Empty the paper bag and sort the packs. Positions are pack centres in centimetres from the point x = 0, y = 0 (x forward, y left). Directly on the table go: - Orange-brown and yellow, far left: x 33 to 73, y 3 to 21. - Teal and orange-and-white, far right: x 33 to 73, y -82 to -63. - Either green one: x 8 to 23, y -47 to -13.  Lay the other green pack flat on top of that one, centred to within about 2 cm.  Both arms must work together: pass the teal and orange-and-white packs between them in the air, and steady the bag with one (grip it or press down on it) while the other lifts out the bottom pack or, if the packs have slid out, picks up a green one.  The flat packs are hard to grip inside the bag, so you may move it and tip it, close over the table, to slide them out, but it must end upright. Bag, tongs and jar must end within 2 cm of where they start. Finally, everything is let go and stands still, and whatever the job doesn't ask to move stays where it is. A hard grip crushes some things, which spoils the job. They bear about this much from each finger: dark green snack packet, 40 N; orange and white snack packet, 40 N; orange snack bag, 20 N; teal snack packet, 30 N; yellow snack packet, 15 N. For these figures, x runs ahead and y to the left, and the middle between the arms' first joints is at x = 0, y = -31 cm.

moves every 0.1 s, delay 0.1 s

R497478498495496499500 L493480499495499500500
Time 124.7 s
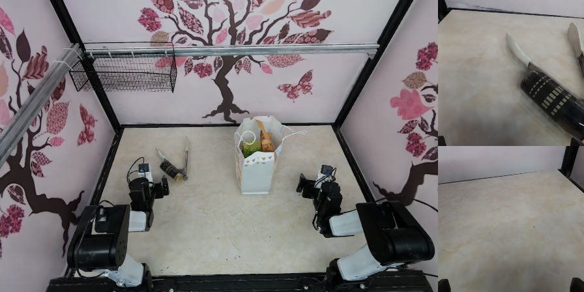C550 R595698377513532594599505485094 L432701377491543590599500510094

R495457497489491498500 L486461499491498500500
R492435497486488498500 L484439494490498500500
R491435496481486497500 L487432488490499500500
R488460488471485497500 L495449470484501499500
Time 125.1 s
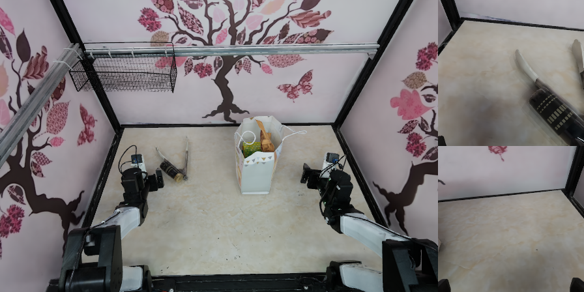C550 R593676379507530595600503492094 L428685377487544589599500514094

R485477482465484496500 L500464459480502498500
R479477479466484497500 L504469452480502497500
R473469479469485497500 L506465449482502497500
R463471481472487497500 L508464446484502498500
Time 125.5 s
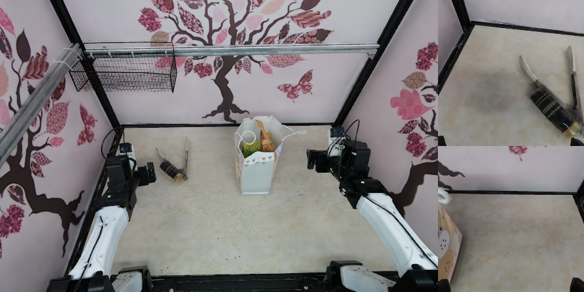C550 R590657379496549587600499505094 L427668368487554583599500515094

R455474481474488497500 L508463443485502498500
R454484482477491497500 L509470446486502498500
R461490484481496497500 L509475449487502498500
R467494486484500498500 L509480454488502498500
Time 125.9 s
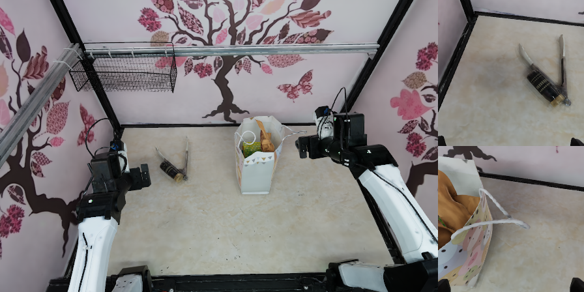C550 R574645377485565575598498521094 L429654354489562578599500514094

R467495489488503498500 L511480455490503499500
R466493493491504499500 L512477456492504499500
R465493495493505499500 L513475456494504499500
R466493497495506499500 L514475457495505499500
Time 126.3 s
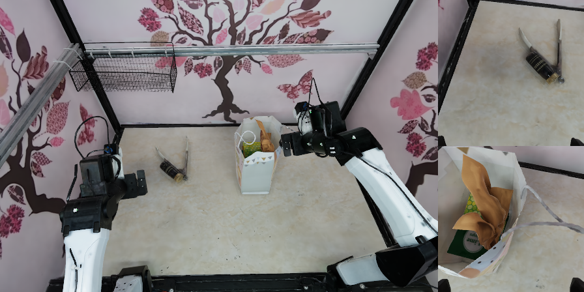C550 R560643375484573566597499525094 L430647342490568572599500514094

R466493499496506499500 L515477457496506499500
R469494499496506499500 L514479459496505499500
R480495499497506499500 L511485468496505500500
R494497498498506499500 L509487473497504500500
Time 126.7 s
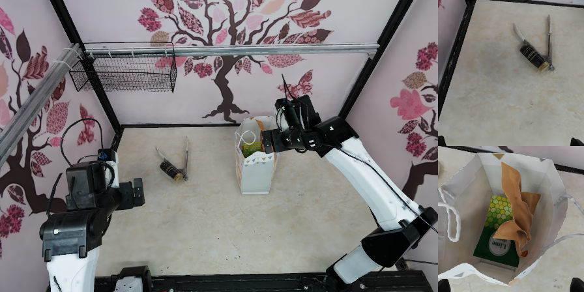C550 R546641376484576563597499525094 L434639331493569572600500510094

R504497497499506499500 L506488476498503500500
R506496498500505499500 L506486477500503500500
R504495499501504500500 L505486479501503500500
R503495499501503500500 L505488482501503500500
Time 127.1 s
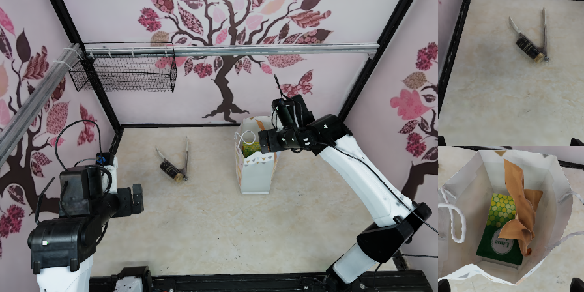C550 R545642375487577562597499522094 L436636325495571571600500507094

R502495499 L505489485501503500500
R501495499 L505489487501503500500
R501496500 L505489487501503500500
L504489487501503500500
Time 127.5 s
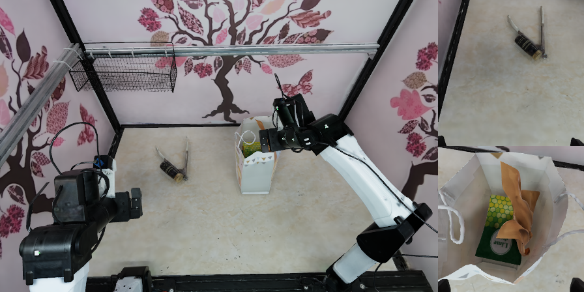C550 R545640375488577563598499520094 L437634321496571570600500506094

L504490488501503500500
L504492491
L503494494
L503495496
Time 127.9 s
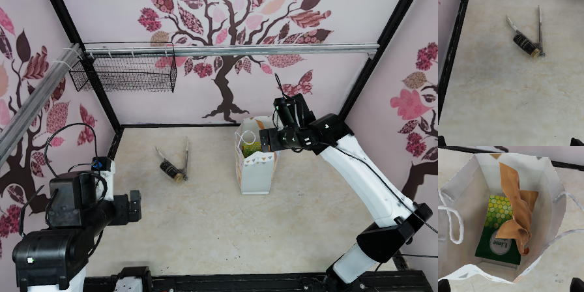C550 R546640375488577563598499520094 L437632319496571570600501504094

L503495496
L503494497
L503494497
L502495497
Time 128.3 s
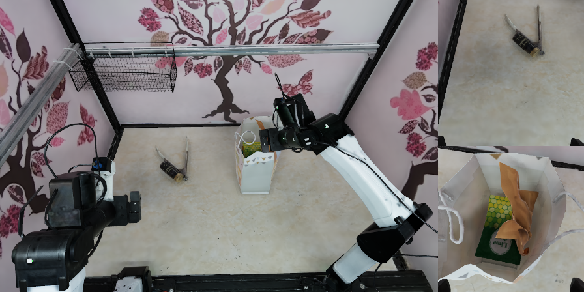C550 R546640375488577563598499520094 L437632319497571570600501504094

L501497498
L501499499
hold
hold
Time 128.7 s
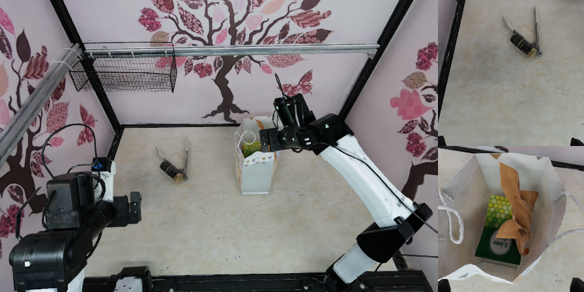C550 R546640375488577563598499520094 L438631318498570571600500502094

hold
R498506499497493500489
R496513498494486500489
R494517497492479500484
R494520497492475500489
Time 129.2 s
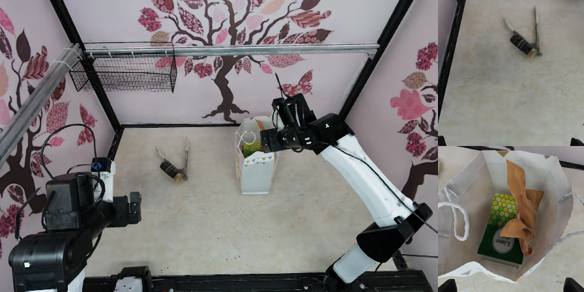C550 R545641375484578561597499526081 L438631318498570571600500502094

R492520495493472500485
R489519493494471501490
R488514493496470501487
R487511494498469502491
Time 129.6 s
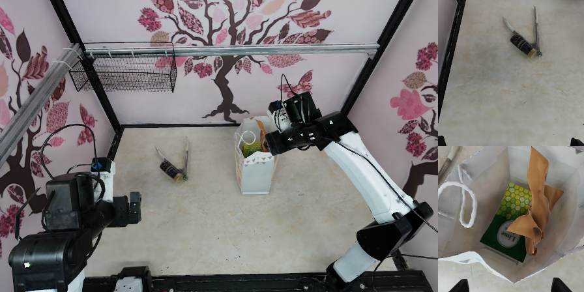C550 R544645375472581552589501547063 L438631318498570571600500502094

R488509494500469502489
R488507493502469502493
R488505492503469502491
R488505492504469502494
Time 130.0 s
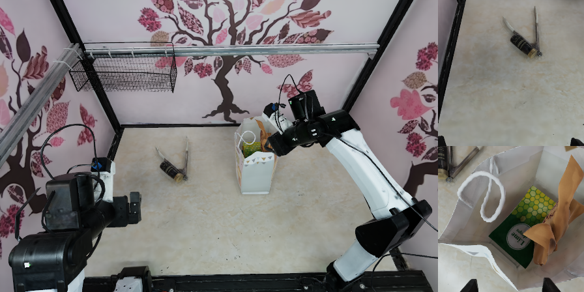C550 R542646374459580543573501568049 L438631318498570571600500502094

R489508494503470502491
R489508494502470501494
R489508495500469501493
R489507494498469501495
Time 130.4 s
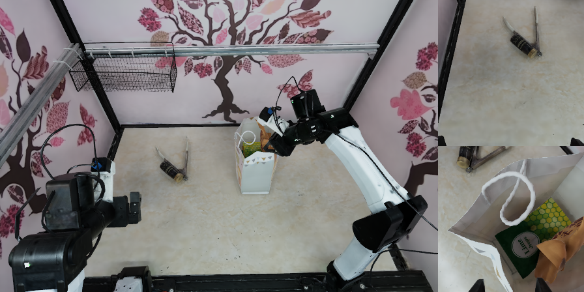C550 R540648375449579534553498585039 L438631318498570571600500502094

R491508492496470502494
R493509488495473502500
R495509486494477502500
R495508485493479502500
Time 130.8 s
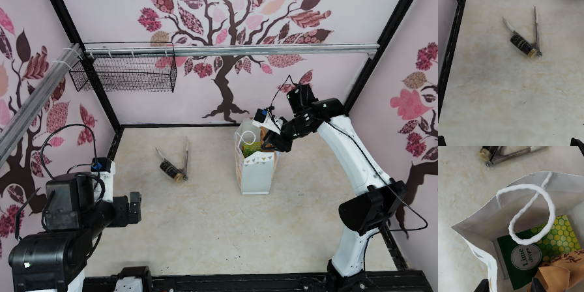C550 R537650377444580522532497595033 L438631318498570571600500502094

R496507486493480503500
R496509486492481503500
R498508485492485503500
R499505484493490503500
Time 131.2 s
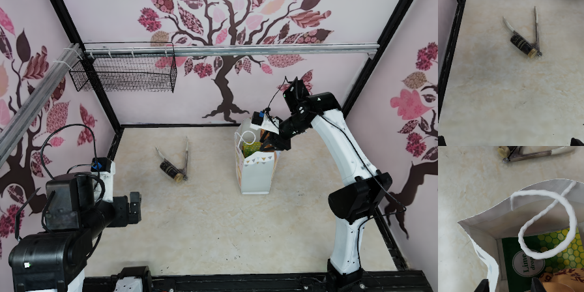C550 R536652377442581509513498599033 L438631318498570571600500502094

R500501484493494504500
R500499487494496504500
R500499488494497504500
R500499490495498504500
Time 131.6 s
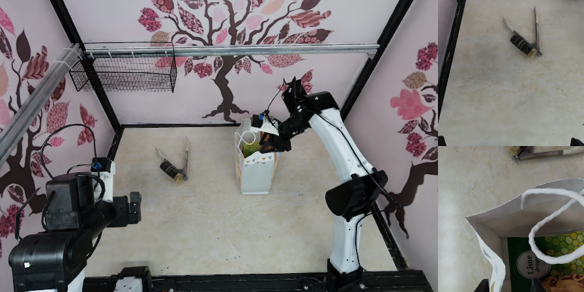C550 R535653376442581504508500600033 L438631318498570571600500502094

R500499492495499503500
R499500494496499502500
R499501495
R499501498
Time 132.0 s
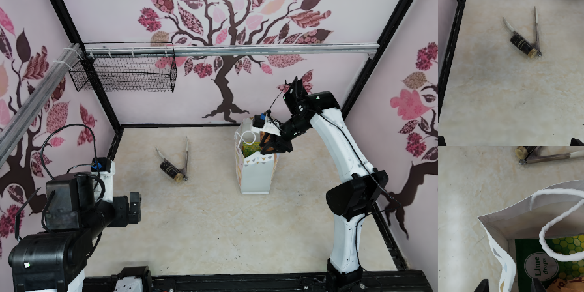C550 R535653373439579500506504600033 L438631318498570571600500502094

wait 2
R500501501
R500501502
R500501501
R500501501
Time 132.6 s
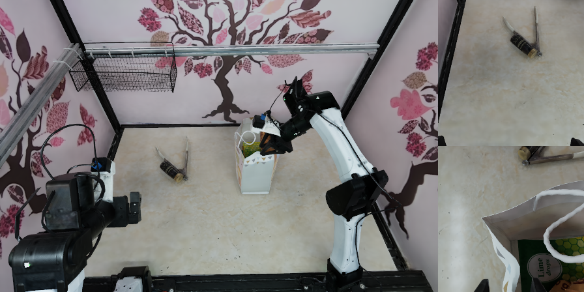C550 R535653373439579499506506600033 L438631318498570571600500502094

hold
hold
R501512500500500496500
R501521499499500493500
R501526499498500491500
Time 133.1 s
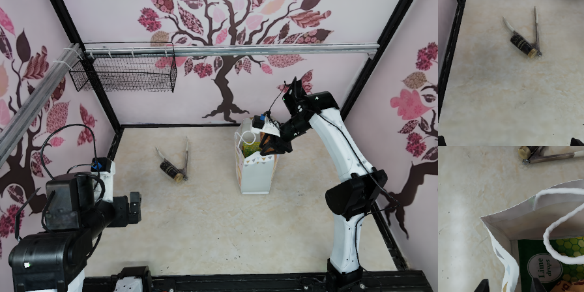C550 R535655373439580498506507600033 L438631318498570571600500502094

R501522500500500491500
R498517500501500491500
R498518499501500492500
R499516499500500492500
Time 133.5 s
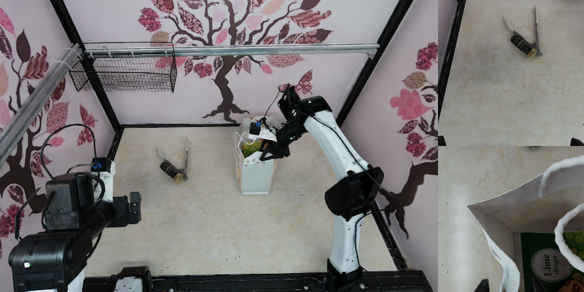C550 R536661373445583495505509599033 L438631318498570571600500502094

R500512500500501494500
R502511499500501494500
R502513499499501495500
R502515498499501494500
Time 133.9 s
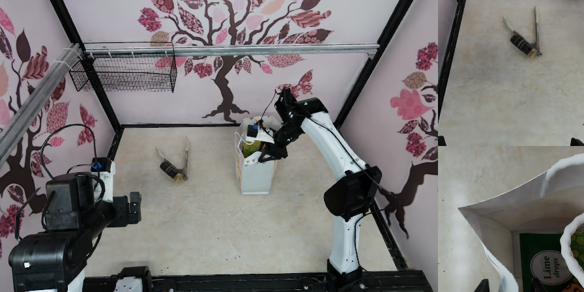C550 R535663373447584496505508600033 L438631318498570571600500502094

R503516496498501494500
R504515495498501494500
R505514494497502494500
R506513493496502493500
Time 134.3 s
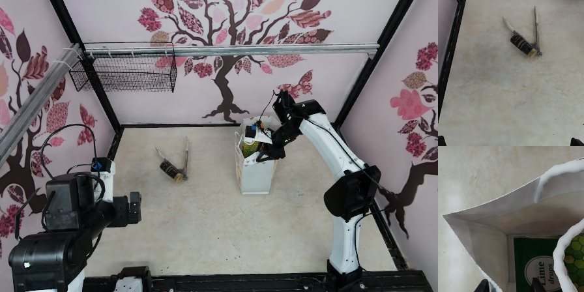C550 R533665375446584498504505600033 L438631318498570571600500502094

R507513492496502493467
R507513492495502493467
R508514491494502493486
R507515492494502493491
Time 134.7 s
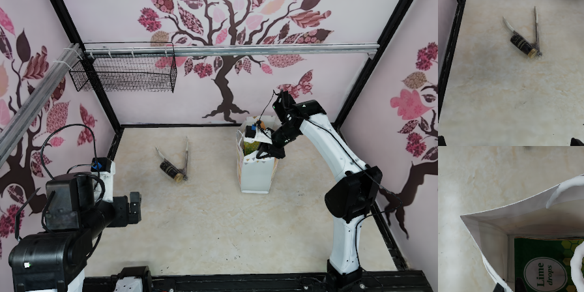C550 R533664375446584499504503600009 L438631318498570571600500502094

R507514492494502493491
R507514492494502494491
R507514492494502494491
R507514492494502494491
R507514492494502494491
R507514492494502494491
R507514492494501494491
R507514492494501494491
R507514492494501494491
R507514492494501494491
R507514492494501494491
R507514492494501494491
R507514492494501494491
R507514492494501494491
R507514492494501494491
R507514492494501494491
R507514492494501494491
R507512493494503490514
R507509494494504487514
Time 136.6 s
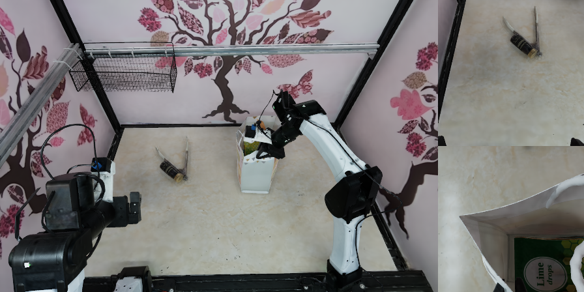C550 R533664375446584500505503600010 L438631318498570571600500502094

R507510495495505486512
R507508499497505487500
R507506499498504490500
R505505499498503492500
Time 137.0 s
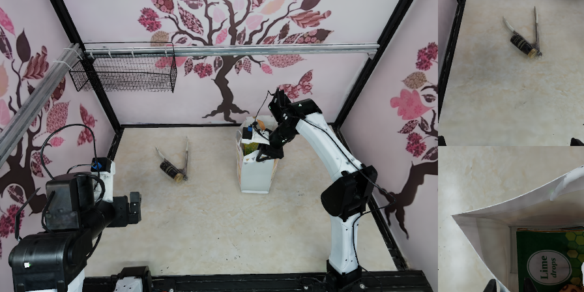C550 R534666374454589499508505600022 L438631318498570571600500502094

R505504498498502495500
R504504498498502496500
R504503498498501496500
R504503498498501496500
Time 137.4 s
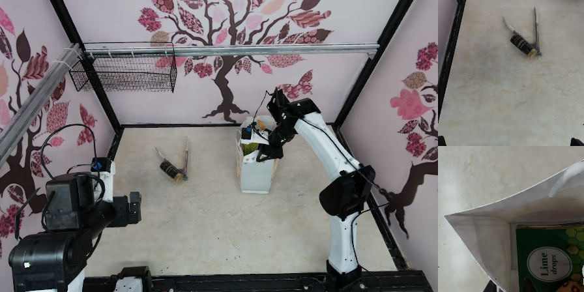C550 R534666374457590499509506599022 L438631318498570571600500502094

R503503498499501497500
R503502498
R502502498
R502502498
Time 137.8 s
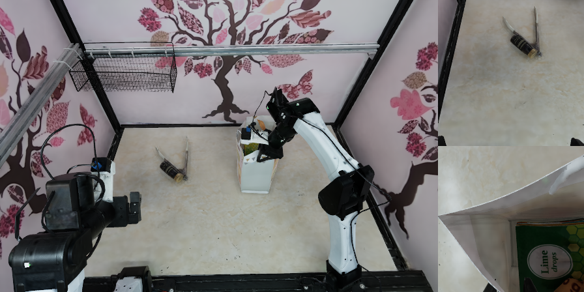C550 R535667374459591499510506599022 L438631318498570571600500502094

R501502498
R501501498
R501501498
R501501498
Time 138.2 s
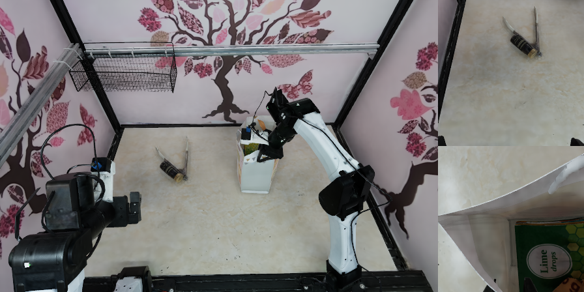C550 R535667374459591499511505599022 L438631318498570571600500502094

R501501498
R501501498
R500501498
R500501498
R500501498498500500478
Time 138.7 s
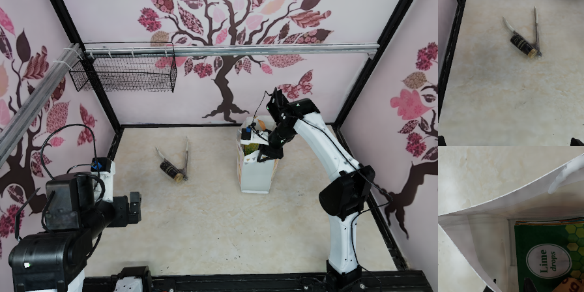C550 R535667374459591500511505599022 L438631318498570571600500502094

R500500499498500500478
R500500497498500500491
R499501499499499500493
R499493501504499500494
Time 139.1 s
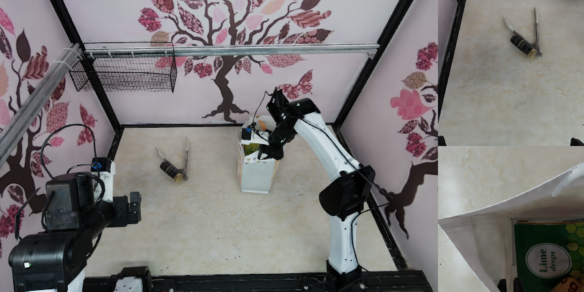C550 R535667374459591499512506599007 L438631318498570571600500502094

R499486502508499500494
R499477500513499500494
R499469499517499500494
R498460496521499500494
